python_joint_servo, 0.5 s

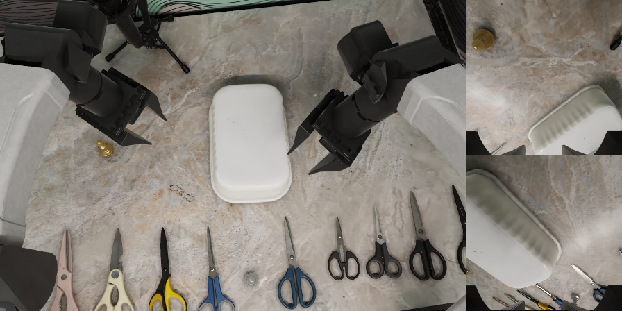R joints 12 109 95 -72 -21 60, 324 -139 133, -1 36 -93, -74 -63 -24, 47. L joints -16 131 131 -82 14 -63, 413 106 139, 7 -27 -96, 72 -65 24, 46. Camera 139 6 735, 33 -5 -94, -14 -99 0
right.servo_j([0.203, 1.908, 1.653, -1.253, -0.364, 1.046])
right.gripper.move(0.047)
left.servo_j([-0.271, 2.281, 2.285, -1.426, 0.246, -1.108])
left.gripper.move(0.046)

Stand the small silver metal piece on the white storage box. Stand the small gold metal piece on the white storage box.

right.servo_j([0.352, 1.772, 1.534, -1.178, -0.244, 0.785])
right.gripper.move(0.046)
left.servo_j([-0.234, 2.179, 2.082, -1.269, 0.119, -0.655])
